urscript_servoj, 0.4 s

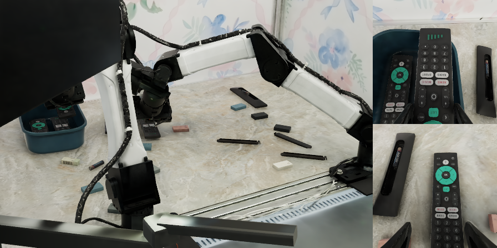R joints 53 148 130 -48 39 59, 435 89 45, 68 -14 -72, -25 -97 -4, 64. L joints 3 110 73 -8 12 3, 516 290 100, 71 -19 -68, -15 -98 11, 44. Camera -829 658 639, 80 -44 -40, -48 -88 1
servoj([0.9219, 2.5889, 2.2703, -0.8438, 0.6801, 1.0382]) # right
rq_move(72) # right
servoj([0.0505, 1.9150, 1.2816, -0.1336, 0.2121, 0.0555]) # left
rq_move(130) # left

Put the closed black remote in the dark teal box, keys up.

servoj([0.9125, 2.6032, 2.2878, -0.8911, 0.7126, 1.0463]) # right
rq_move(71) # right
servoj([0.0576, 1.9157, 1.2797, -0.1298, 0.2088, 0.0642]) # left
rq_move(170) # left
